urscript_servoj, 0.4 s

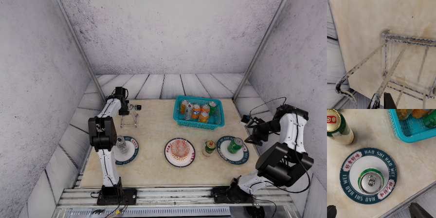R joints -37 89 86 -87 -26 -99, 257 -410 219, 28 33 -90, 86 -50 9, 88. L joints 1 123 105 -45 1 91, 525 320 119, 46 0 -89, -89 -1 -46, 4. Camera -139 55 875, 67 0 -75, -1 -100 -1
servoj([-0.6452, 1.5505, 1.5078, -1.5102, -0.4451, -1.7227]) # right
rq_move(1) # right
servoj([0.0260, 2.1409, 1.8293, -0.7907, 0.0095, 1.5800]) # left
rq_move(243) # left

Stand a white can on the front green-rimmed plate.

servoj([0.0359, 2.1891, 1.9342, -0.8563, -0.0002, 1.5586]) # left
rq_move(255) # left
